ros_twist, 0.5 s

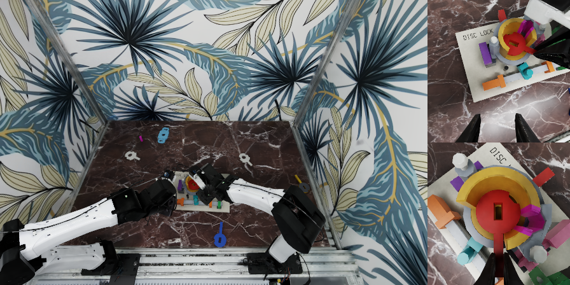R 262 -31 71, 34 38 -86, 74 -67 0, 11. L 195 91 141, 47 -24 -85, -34 -94 8, 38. Camera -113 -65 890, 62 -1 -79, -1 -100 1

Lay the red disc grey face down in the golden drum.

right_twist: {linear: {x: -0.001, y: -0.002, z: 0.016}, angular: {x: 0.02, y: -0.03, z: 0.00}}
right_gripper: {position: 0.025}
left_twist: {linear: {x: 0.000, y: 0.000, z: 0.000}, angular: {x: 0.00, y: 0.00, z: 0.00}}
left_gripper: {position: 0.038}
